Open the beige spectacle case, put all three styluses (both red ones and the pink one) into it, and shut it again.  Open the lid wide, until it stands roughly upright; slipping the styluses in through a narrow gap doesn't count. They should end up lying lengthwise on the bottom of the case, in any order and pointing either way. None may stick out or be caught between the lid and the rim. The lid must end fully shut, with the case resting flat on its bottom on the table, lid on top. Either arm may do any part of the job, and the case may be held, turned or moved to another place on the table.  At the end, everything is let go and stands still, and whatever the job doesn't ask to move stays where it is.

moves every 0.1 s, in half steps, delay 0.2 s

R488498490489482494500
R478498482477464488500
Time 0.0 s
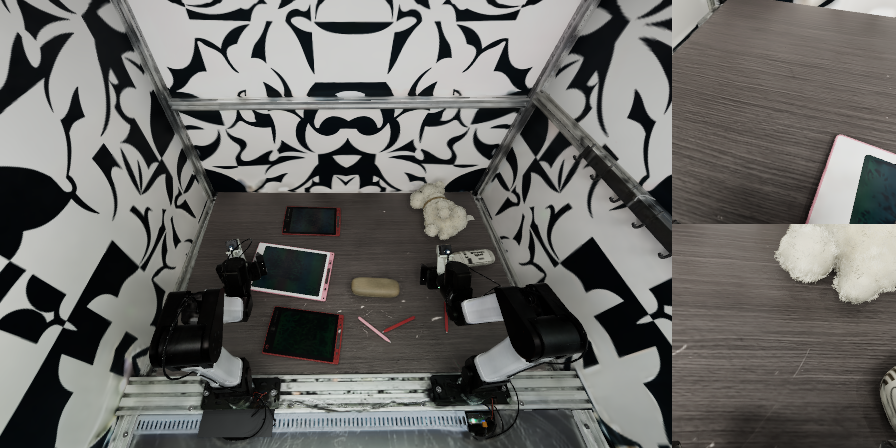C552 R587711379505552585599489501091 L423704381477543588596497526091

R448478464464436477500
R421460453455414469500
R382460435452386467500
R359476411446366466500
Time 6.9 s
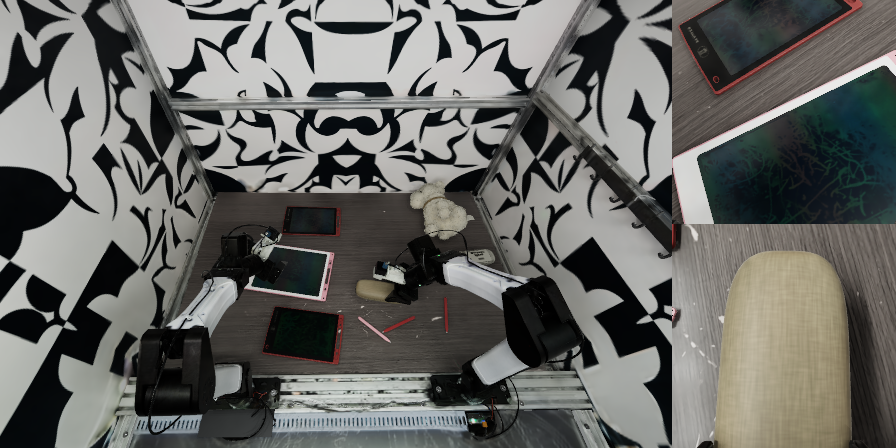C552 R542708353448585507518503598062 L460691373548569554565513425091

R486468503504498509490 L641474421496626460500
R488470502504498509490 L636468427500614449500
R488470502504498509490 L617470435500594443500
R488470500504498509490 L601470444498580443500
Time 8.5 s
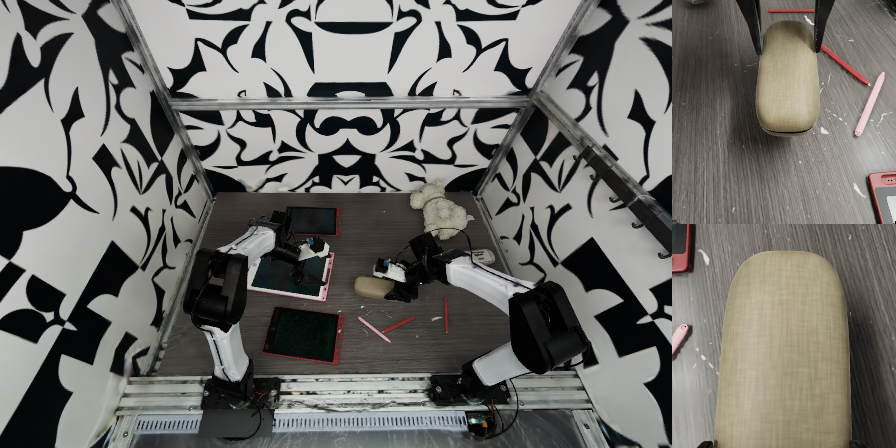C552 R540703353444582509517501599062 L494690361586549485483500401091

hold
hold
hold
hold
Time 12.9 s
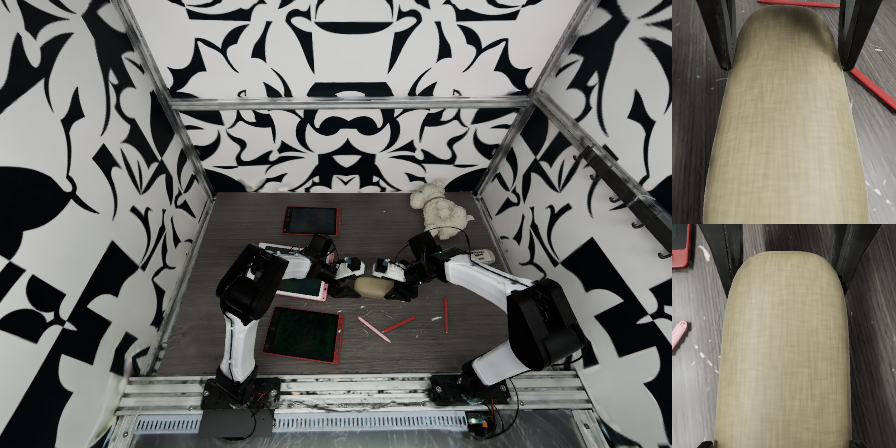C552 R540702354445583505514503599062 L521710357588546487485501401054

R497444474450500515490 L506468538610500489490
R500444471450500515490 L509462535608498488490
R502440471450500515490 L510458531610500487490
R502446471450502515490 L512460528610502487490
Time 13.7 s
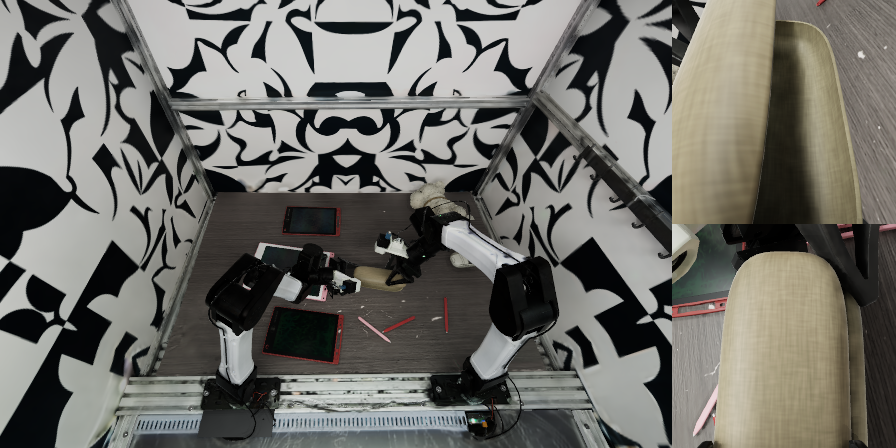C552 R539689357438576480515536592062 L520703365593530522490577437054

R508494488480502502490 L511500492530504496490
R507494486488502500490 L509500486516504497490
R507496486490502500490 L509502484510504498490
R506498489492502500490 L509504484508504498490
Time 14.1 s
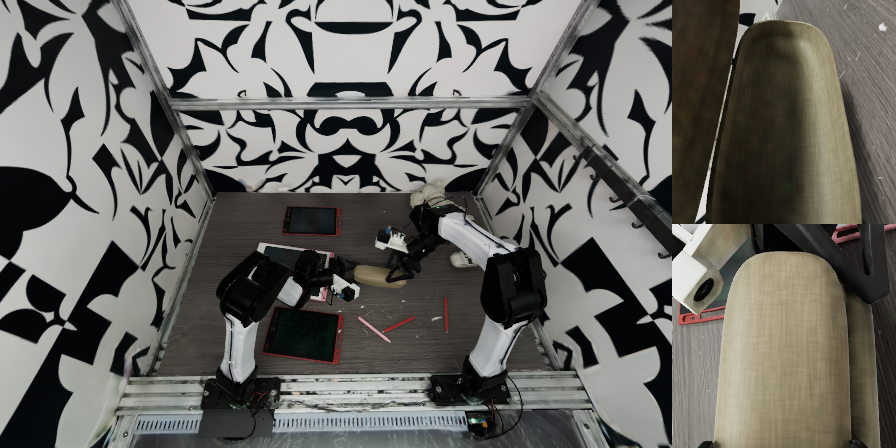C552 R539688357437573474514544589062 L521703367594523527493587451054

R506498491492502500490 L509504486506504501490
R506498491492500500517 L509502486504504501490
R506498491492500500517 L509504486
R506498491492500500513 L507502486
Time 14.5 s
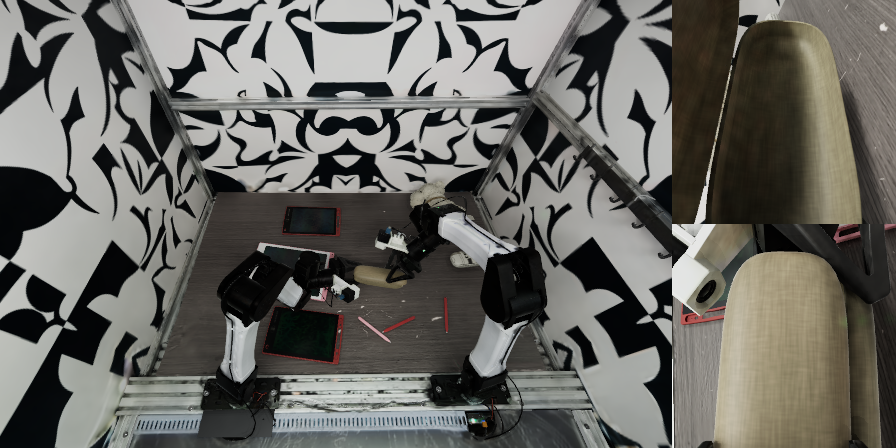C552 R539688357437573474515544589066 L521703367594522527493587452054

R503502485492500500500 L505500493
R501502485492498500500
R500502490 L500496502
R498502492 L500496502
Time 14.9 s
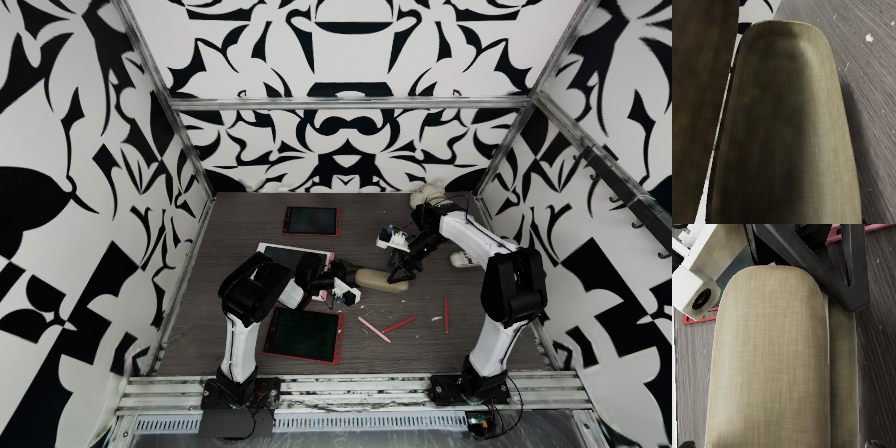C552 R540688357438573473516546587078 L522704364594523525491588453054

R497500496 L500496502
hold
hold
hold
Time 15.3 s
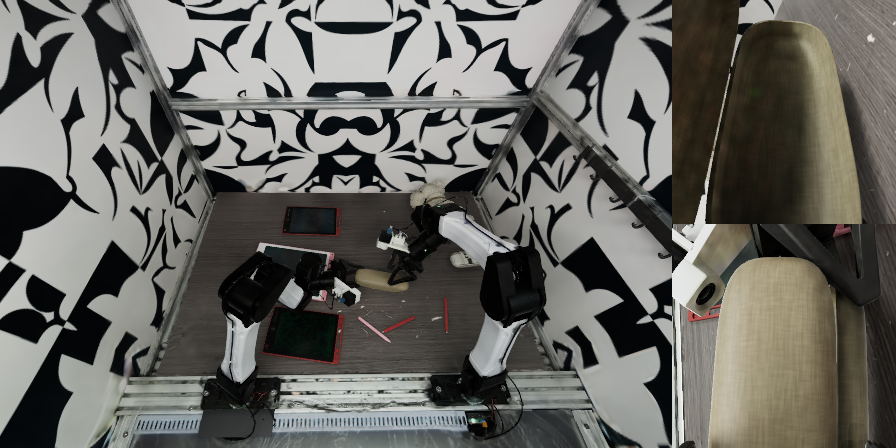C552 R540688356438573471515548587078 L522704365594522525491588454054

hold
hold
R519490502496510489500
R540482504488520474500
R589468504479548447500 L498500502
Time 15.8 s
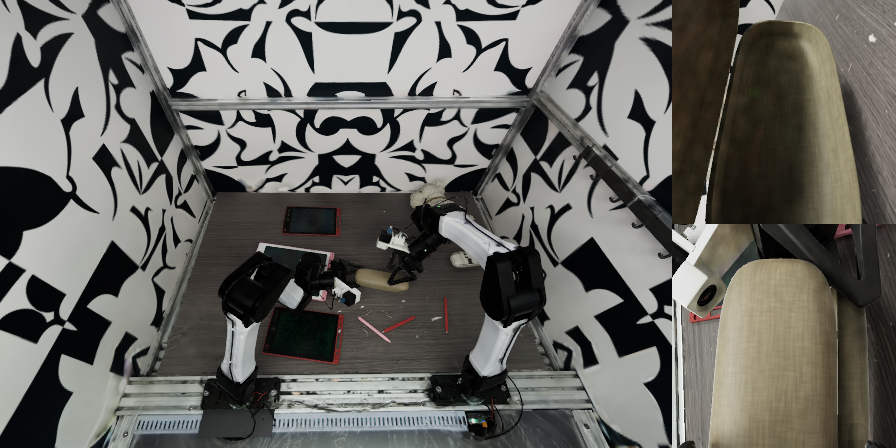C552 R540687356438573471517549586078 L522703365594522525491588454054

R635460500472574424500 L498502502498498498490
R672476482473604408496 L500508508471490498490
R687490465479622400500 L501516516446480495490
R680532452488634402483 L508524527415468493490
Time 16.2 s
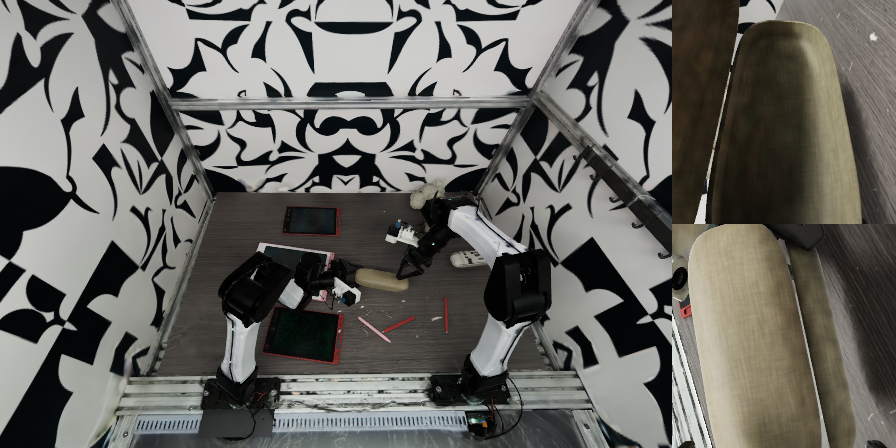C552 R554683358450584478551549571077 L522703365594522526492588452054

R670570452493642407485 L514526538396462491490
R646598465504632420477 L520528549386454491490
R629604483516622429484 L521534551379450490490
R597586496520586447478 L517546541382448492490
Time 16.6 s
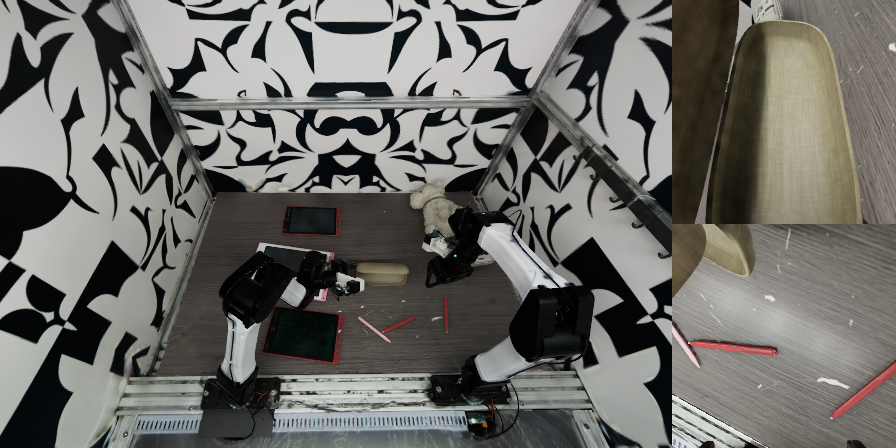C552 R578691346481598489596521518053 L524706369591530530506561421054

R574566503521556463485 L512556530386448493490
R548538513520530477492 L508556517405456495490
R529522510518514486500 L506550511422464496490
R519508512514506491500 L506536507453478498490
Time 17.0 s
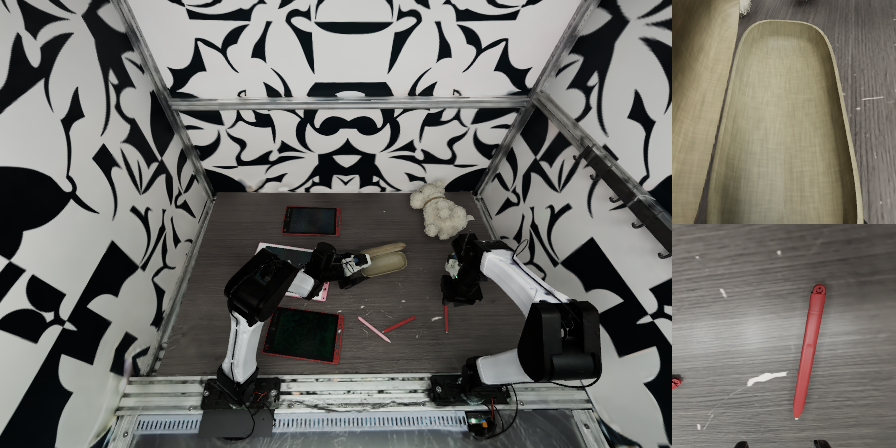C552 R587704340496600493599503485031 L527713374584544531531509405054

R517502513512502491500 L508522509479492498490
R517500511511502492500 L509516506
R516500509510502490500 L509514506502502500490
R518500507508502490500 L509508506
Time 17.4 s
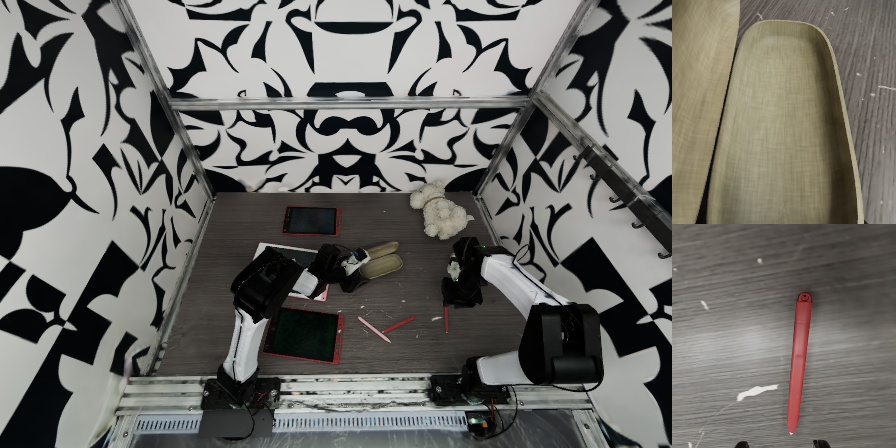C552 R588705341496600495599503485031 L527719374582549530537495407054

R518500507508502490500 L507506505
R516500507507502492500 L505506503
R511500506505502493500 L505506503
R507500505 L505508503
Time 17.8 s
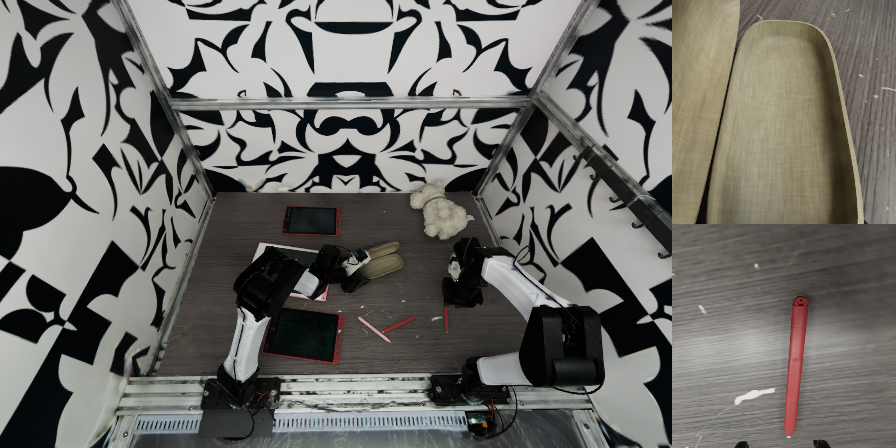C552 R589705341498600498599502485031 L527719374582548531537496407054

R504500501 L505506503
L502508502
L500506500
L498506498
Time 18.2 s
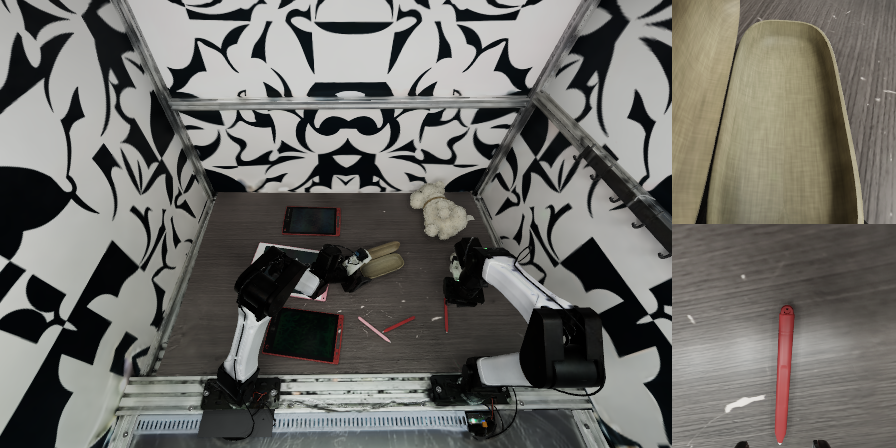C552 R590705342500600499599500484031 L528719375583547531537496407054

L498506498
L497506496
L497506496
L497506496
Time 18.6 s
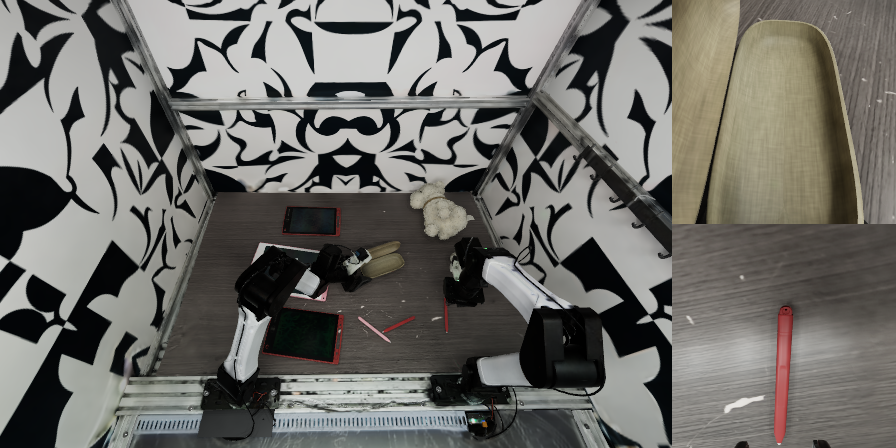C552 R590705342500600499599500484031 L528719375583547531536497407054

R500516510502504502500 L497506496
R501530522506506501500 L497506496
R499558527506506501500 L497506496
R500578529504508501500 L498506498
R500578520 L498506498
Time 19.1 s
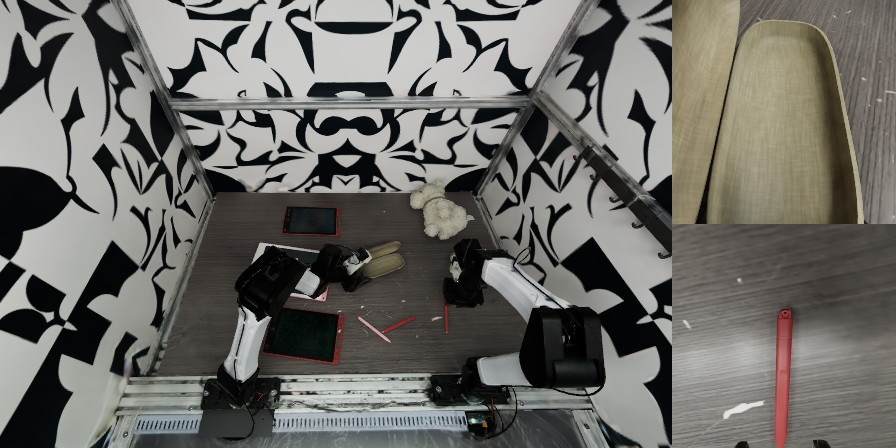C552 R590708342500600500598500482031 L528719375583547531536497407054

R502568518502504502500 L498506498
R501542516 L498506498
R502528510500500502500 L498504498
R499516506 L498504498
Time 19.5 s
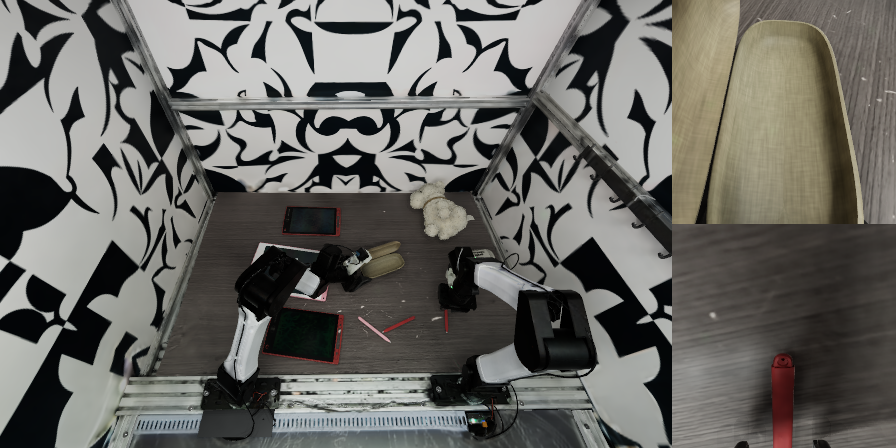C552 R590719343500600499598500480031 L528719375583547531536497407054

R498512502 L499504496
R500510500 L499506496
R500510498 L499504496
R500510498 L498504498
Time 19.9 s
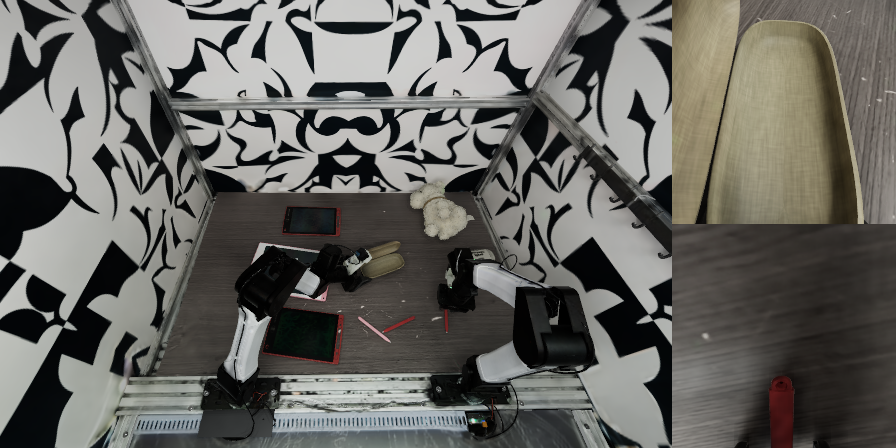C552 R590720344500600500598500480031 L528719375583548530536497407054

R499510496 L498506498
R499508496496500501470 L499504496
R500508498496500501470 L499504496
R499508496496500501489 L500504498
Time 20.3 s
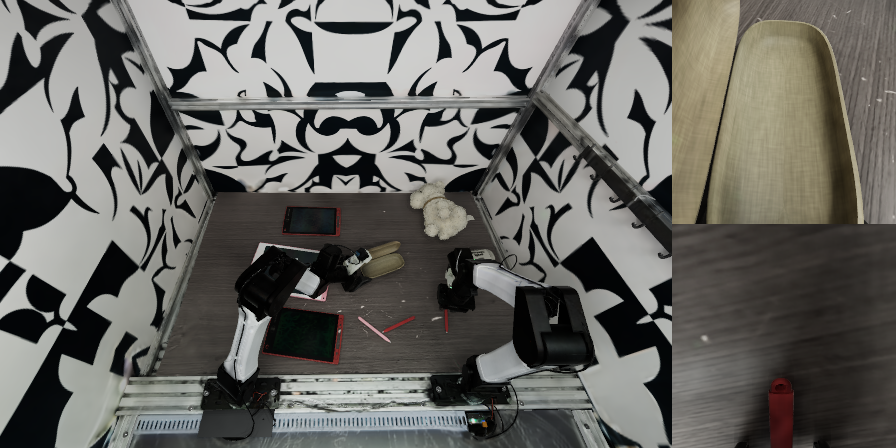C552 R591720344500600500598500480010 L528719375583548530536497407054

R497508496496498501493 L498504498
R497506496496500501493 L498504498
R497506496496500501493 L500504498
R497506496 L499504496
R497508496 L500504498
R497506496 L498504498
R497506496 L498504498
R497506496 L498504498
R497506496 L500504498
R497506496 L500504498
R497506496
R497506496
R494488493495514503493
R491468488493528506493
R462446524498560511493
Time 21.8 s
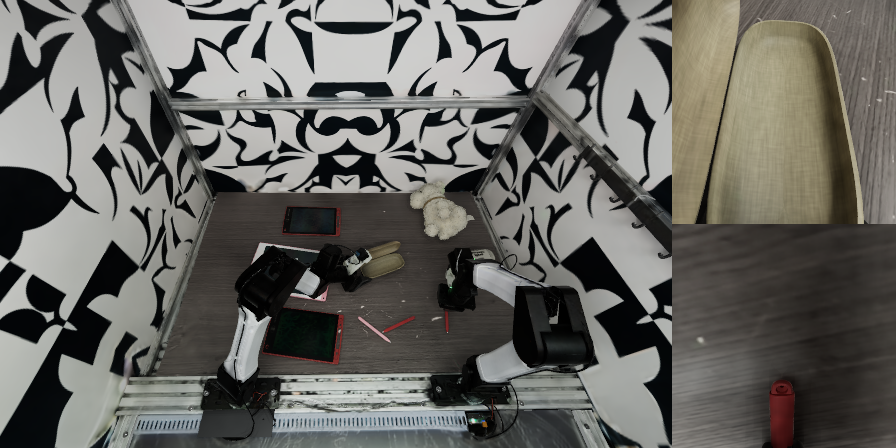C552 R591720344501600500598499479008 L528719375583548530536497407054

R433424561507584513493
R403420602513600514493
R387434614513608516493
R384454612510610516493
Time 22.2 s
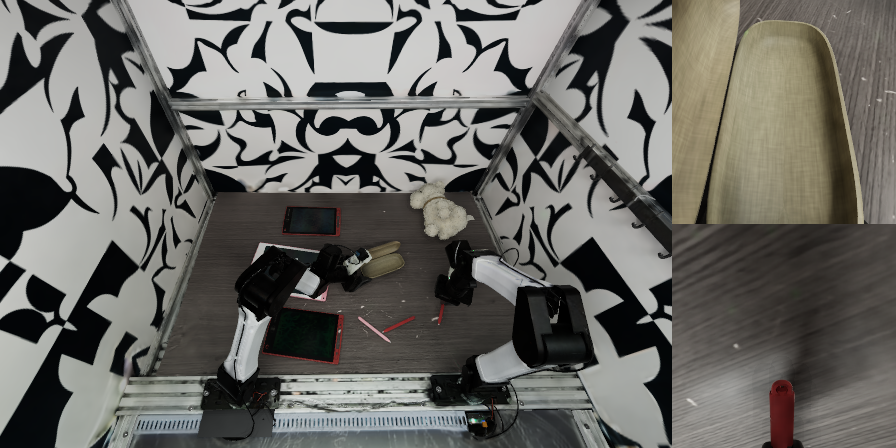C552 R583711352497600504587505451008 L528719375583548530536497407054

R384460612510610516493
R381464617512598516493
R380468619513588514493
R401492592512562510493
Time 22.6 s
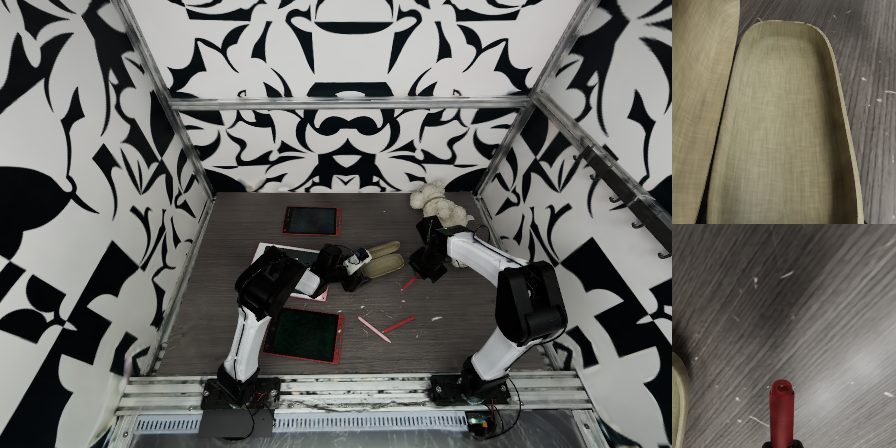C552 R563706371492599512554515417008 L528719375583547530536497407054

R423516563511540506493
R459522527508518500493
R475514517505502497493
R487500517507498496493
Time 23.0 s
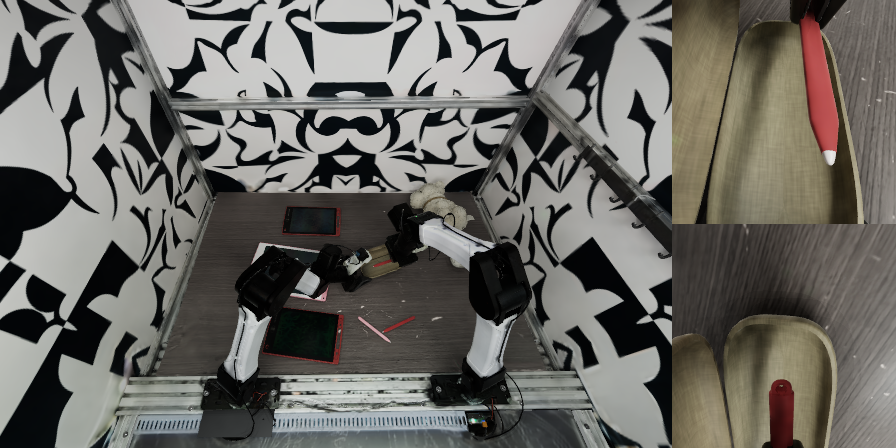C552 R548709381491598516534518408008 L528719375583547530536497407054

R493494516507498496493
R495492515507500496493
R495490513507500496493
R495490513505500497493
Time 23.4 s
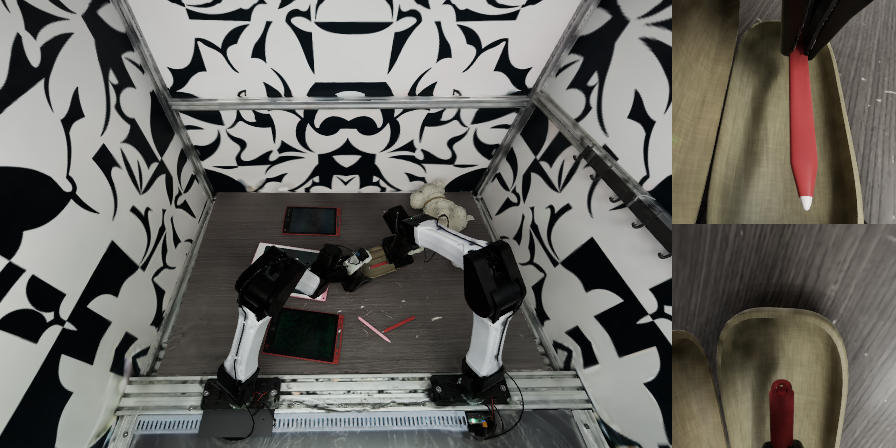C552 R547709381491598517534519408008 L528719375583547530536497407054

R495492513505500497493
R497492513
R500494508
R501496504
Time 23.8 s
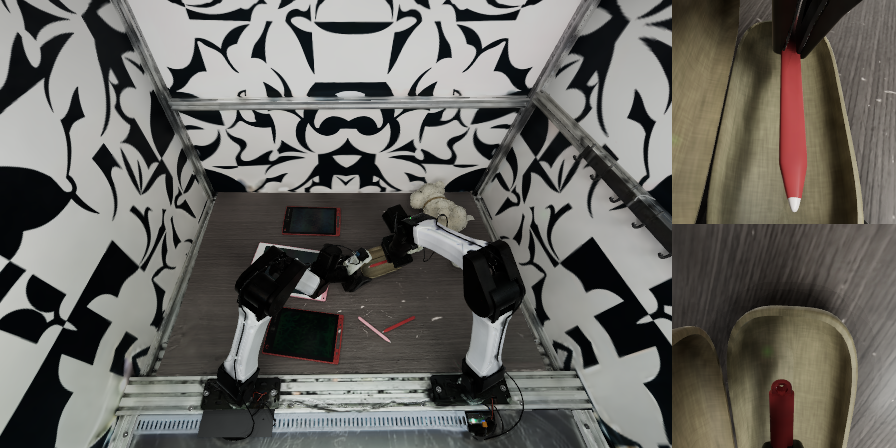C552 R547709383492598518535520408008 L528719375583547530536497407054

hold
hold
hold
hold
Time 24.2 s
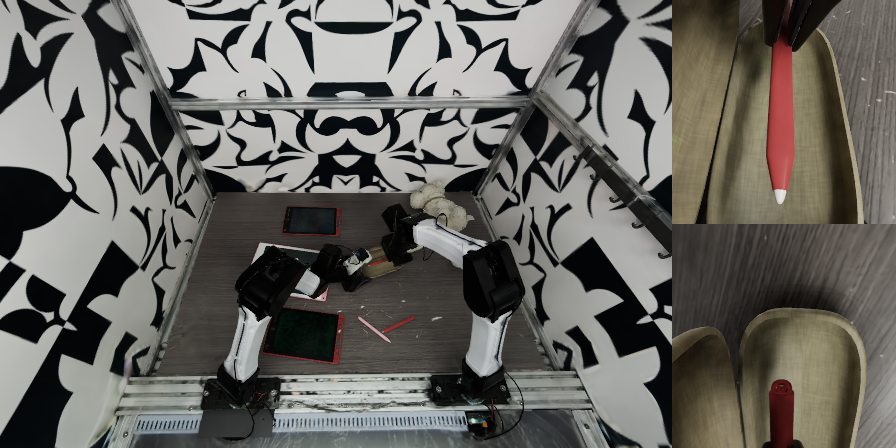C552 R547709383492598519535521408008 L528719375583547530536497407054

R496510503
R493520508502500502493
R492530510
R492536510
R495540503
R499542496
R501534494498500498493
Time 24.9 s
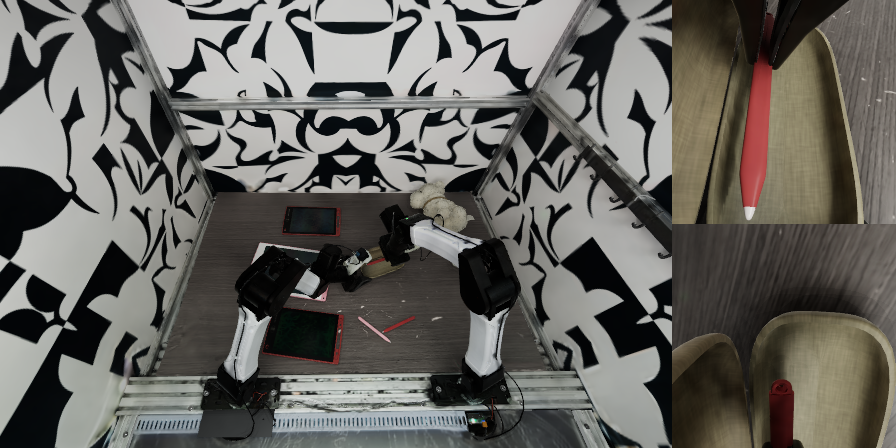C552 R545712386491597521534523409008 L528719375583547530536497407054

R503526493
R503518493
R505516493
R504514491496500499514
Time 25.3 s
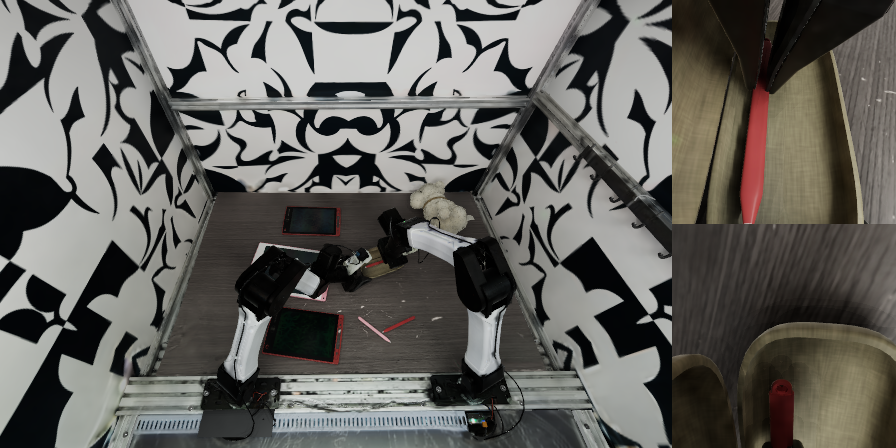C552 R545715386492597521534523409008 L528719375583547530536497407054

R506514489496500499507
R506514489496500499505
R506512489
R504510489
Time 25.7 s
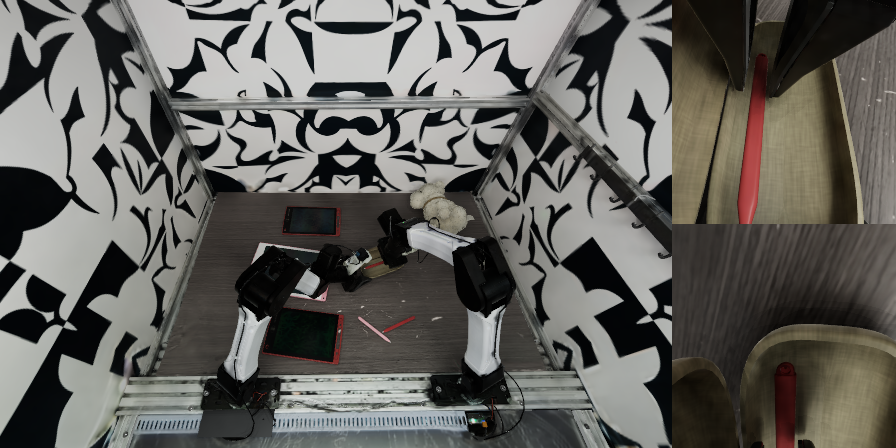C552 R545716386492597521534522409015 L528719375583547530536497407054

R503508493
hold
hold
hold
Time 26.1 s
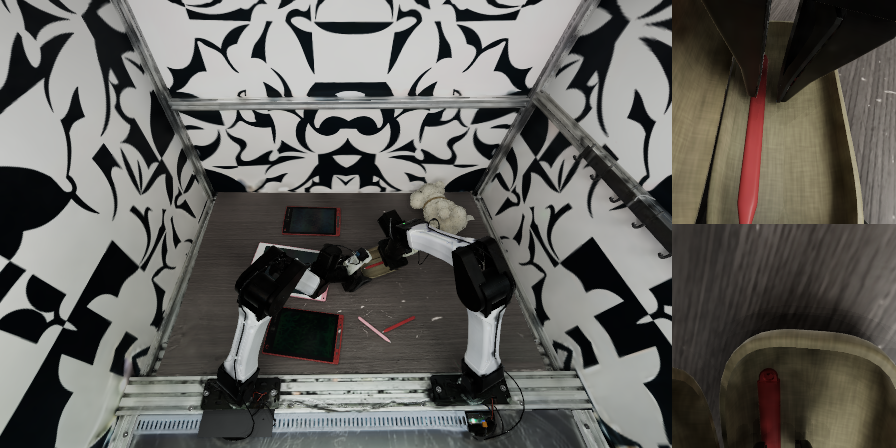C552 R545717385492598520535521409015 L528719375583547530536497407054

R502486491498488498500
R507470482495476495500
R506434460494444489500
R503396444493414485500
R489358427497386484500
R476336413499366486500
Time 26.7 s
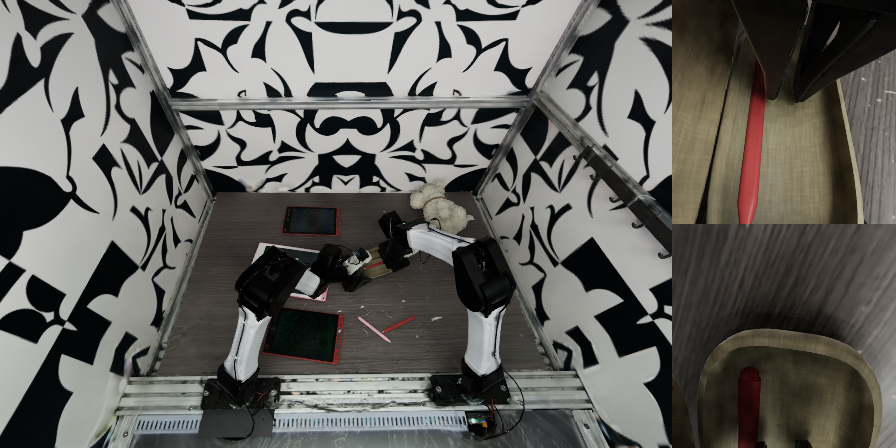C552 R547715380495599513552514416015 L528719375583547530536497407054

R467346390497352484500
R468366374492346481500
R463412363494344481505
R460446359494346483505
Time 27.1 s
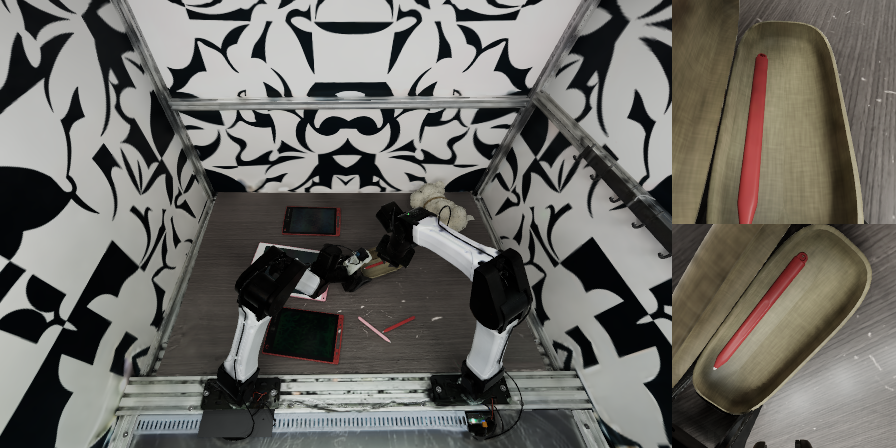C552 R541693368494599511594509467015 L528719375583547530536497407054

R459496362497352486507
R460536369498358488500
R468562386496376491506
R465566409499392496500
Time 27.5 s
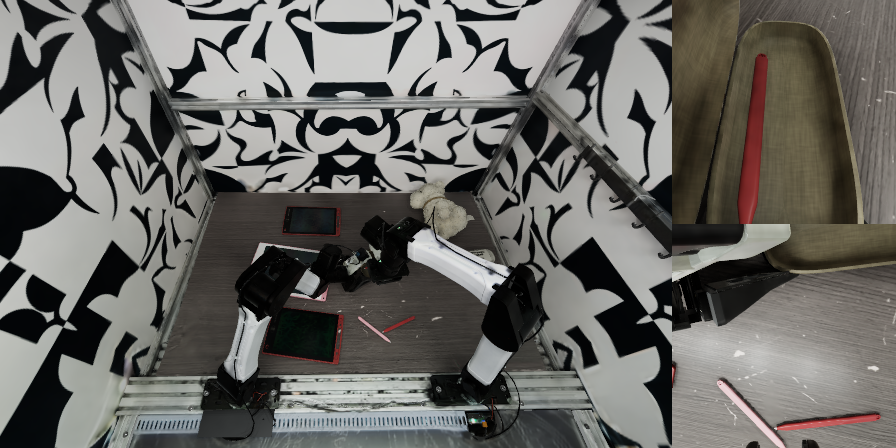C552 R533694342500600501588500548024 L528719375583547530536497407054

R466548436501428504505
R470534453504458507500
R480514474504480507500
R488504482504492507500
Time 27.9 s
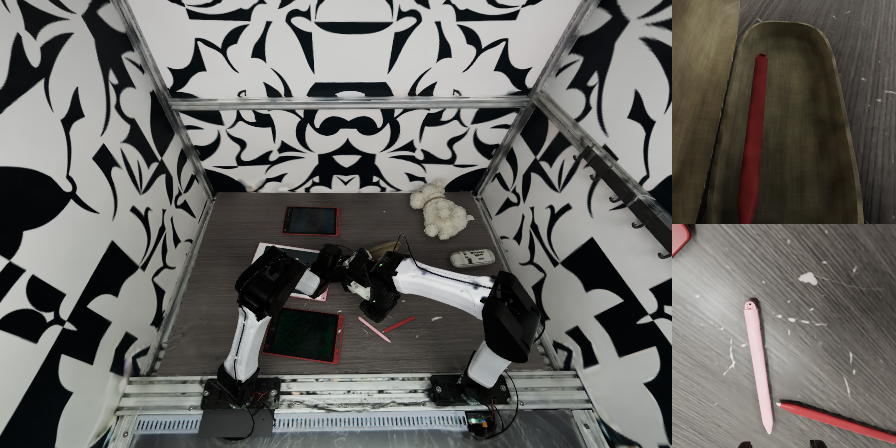C552 R530705330504600498566499575030 L528719375583547530536497407054

R491492494504496507500
R493486497502498508500
R492482500502498508500
R494482499501498506500
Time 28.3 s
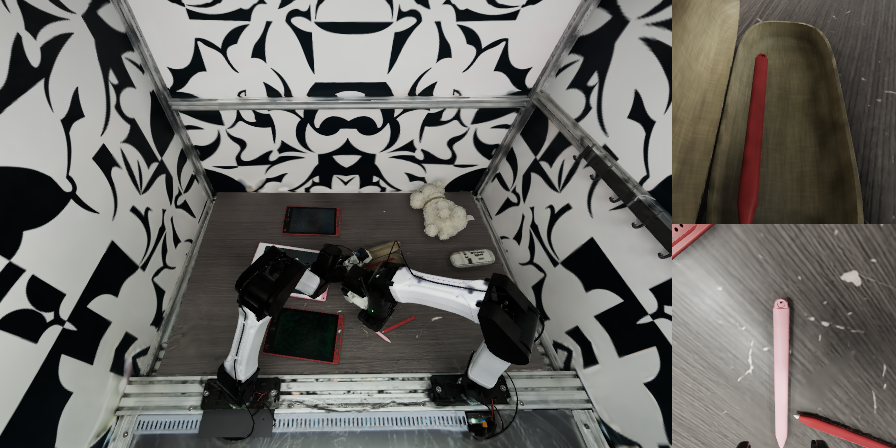C552 R529708328503600498563499577030 L528719375583547530536497407054

R496482499501498506500
R496482499501498506500
R496482499
R496486499
R498492498
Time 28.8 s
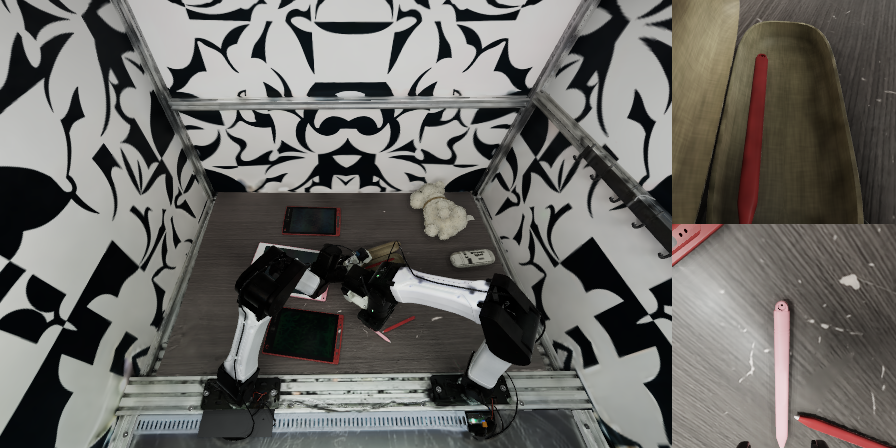C552 R529706329501600500563499578030 L528719375583547530536497407054

hold
hold
hold
hold
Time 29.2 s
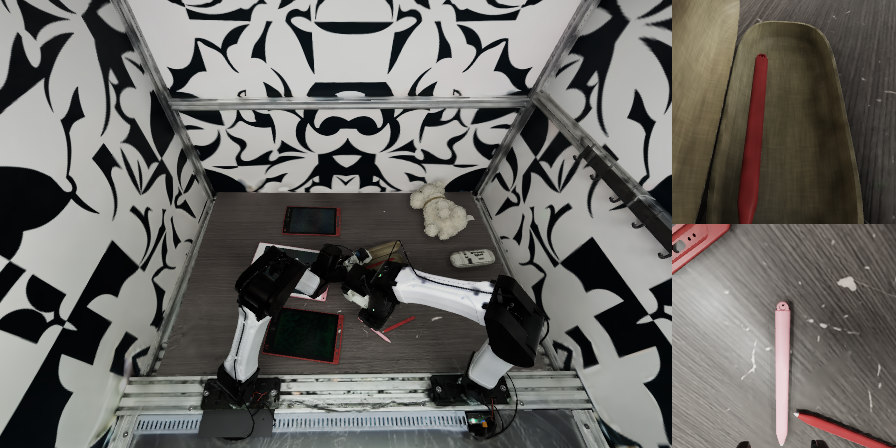C552 R529706328501600500563499578030 L528719375583547530536497407054

R496498499
hold
hold
hold
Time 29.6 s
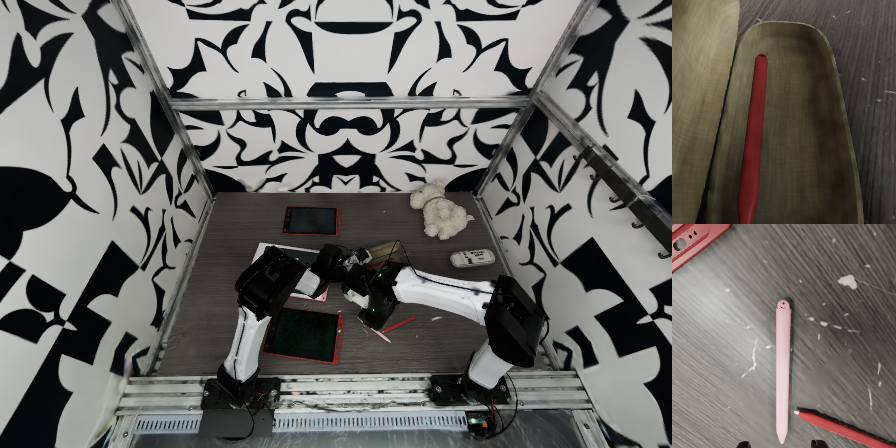C552 R529705328501600500562500578030 L528719375583547530536497407054

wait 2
R491516508502502502500
R482530514
R477558517503502504500
R477584517
R486590511
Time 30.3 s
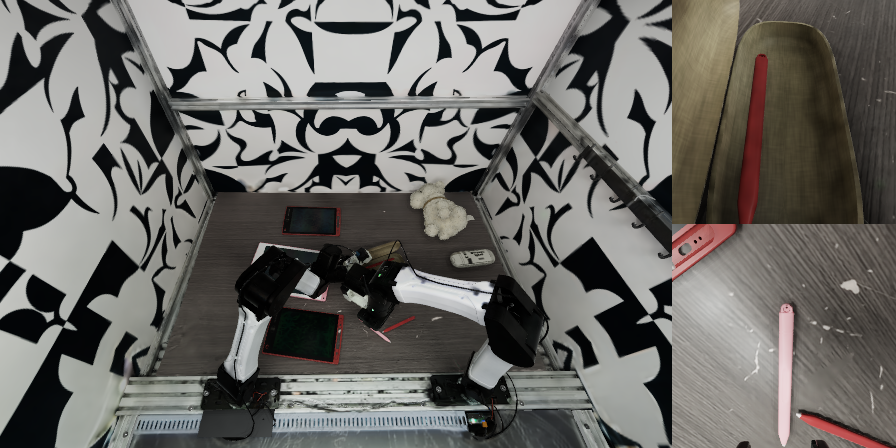C552 R527708330500600500562500578030 L528719375583547530536497407054

R499584504
R502560502500502498500
R504544499
R504532499
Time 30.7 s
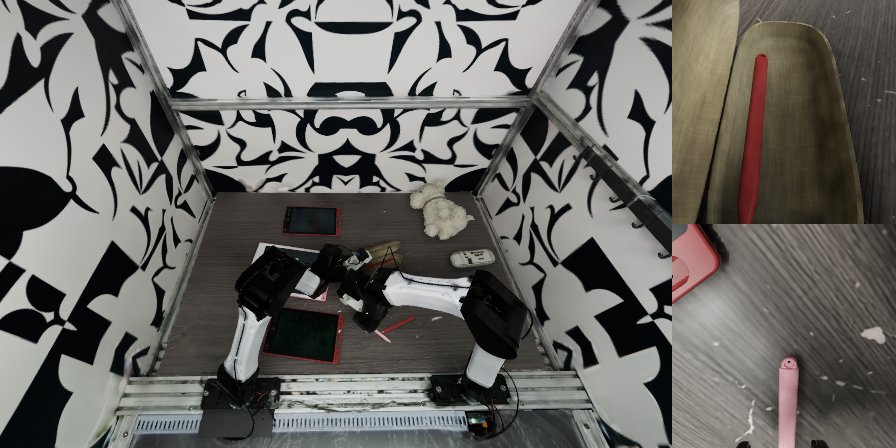C552 R526717330500600500562500578030 L528719375583547530536497407054

R509528496
R511528496497502495500
R511526496497502495500
R511526496497502495500
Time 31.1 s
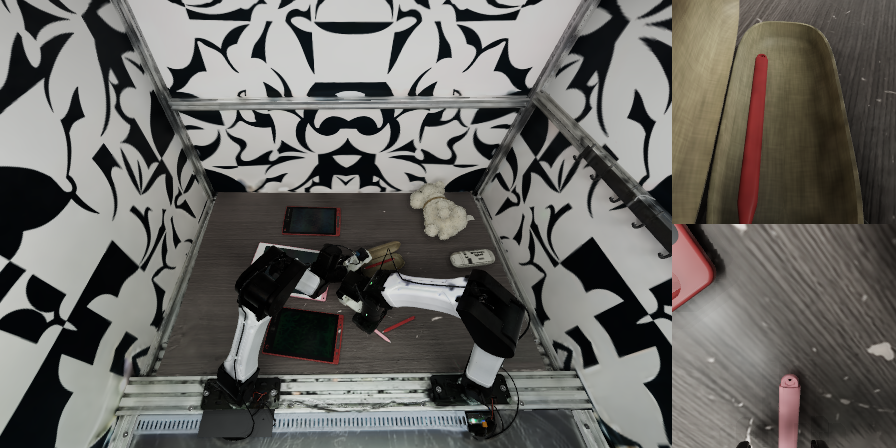C552 R525718331499600501562500578030 L528719375583547530536497407054

R511524496497502495500
R511520496497502495471
R507512496499502496471
R506506499500502498489
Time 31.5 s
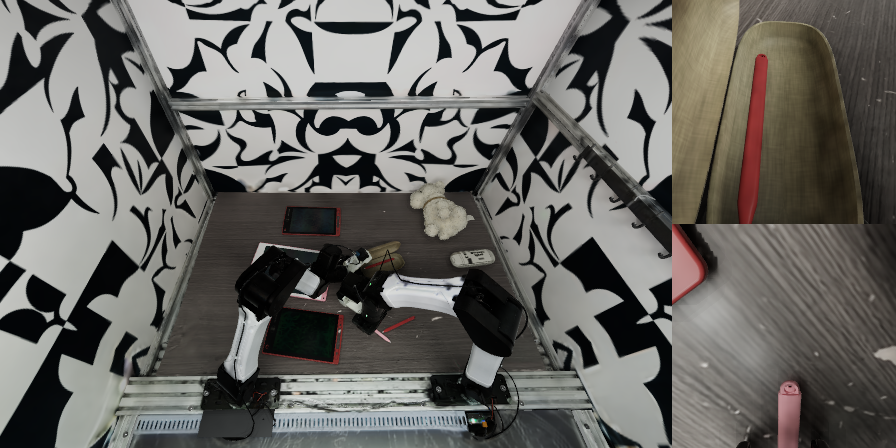C552 R526720330501600500562500578012 L528719375583547530536497407054

R506506499500502498494
R506506499500502498494
R506506499500502498494
R506504499
R506504499
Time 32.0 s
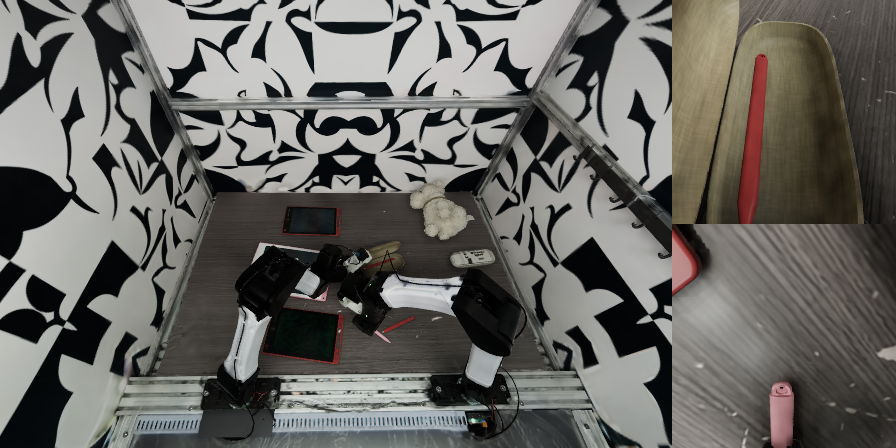C552 R526720330500600500563500578008 L528719375583547530536497407054

R505504497
R505504497
R506504499
R506504499
R506504499
R505504497
R505504497
R509486496497516496494
R515468493497532495494
R519422494499562496494
R522374495501588496494
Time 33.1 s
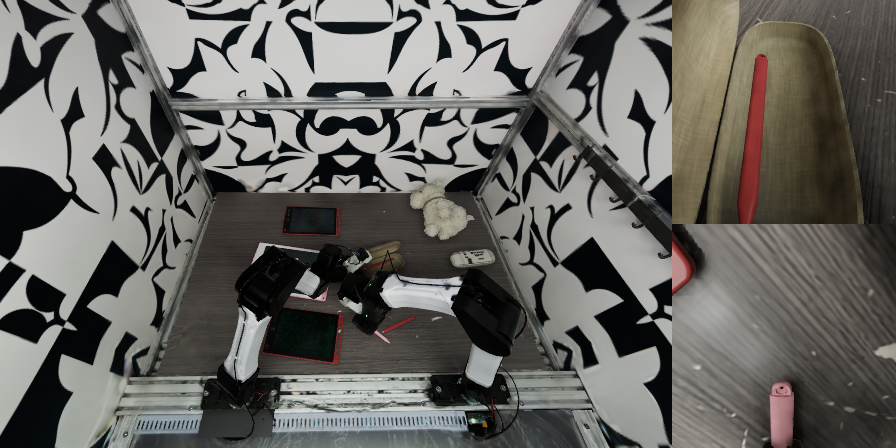C552 R526720330501600499567500574008 L528719375583547530536497407054

R539350529508608507494
R557348558511620514494
R597390584510632516494
R614428595507638515494
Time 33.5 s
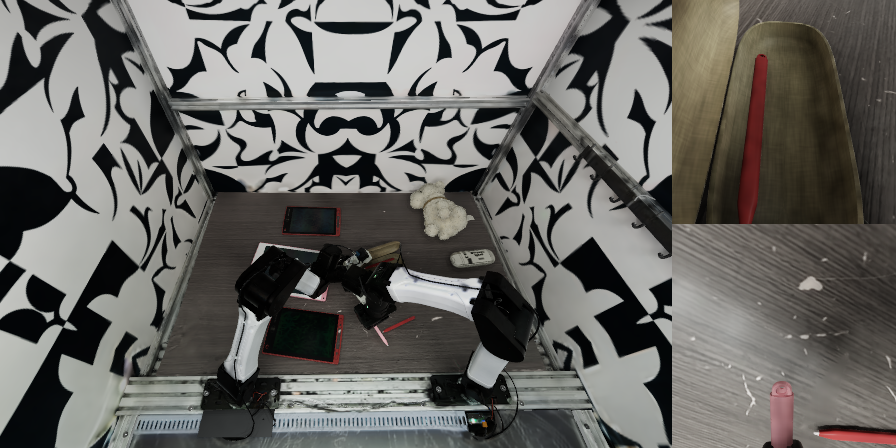C552 R533703335498600501596501527008 L528719375583547530536497407054

R601456610506642517494
R585470623506644519494
R550474643508642521494
R518474666510638520494
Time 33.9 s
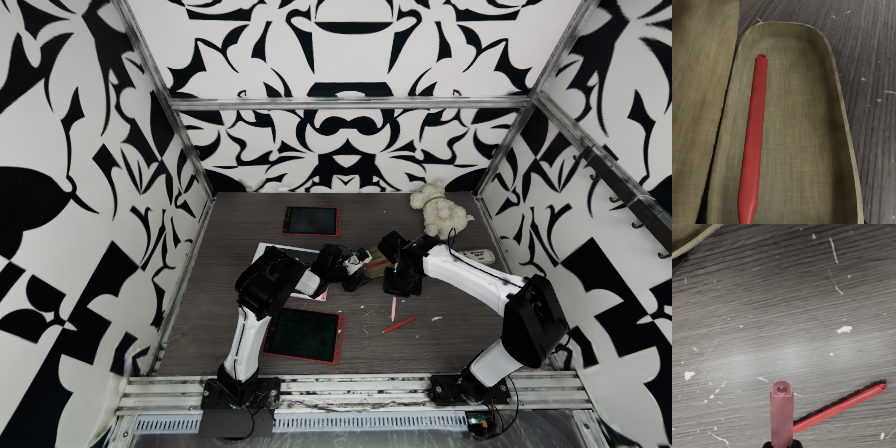C552 R550699350496600504592505461008 L528719375583547530536497407054

R485496671515624521494
R468516660516610519494
R465534607515574515494
R466540571514542509494
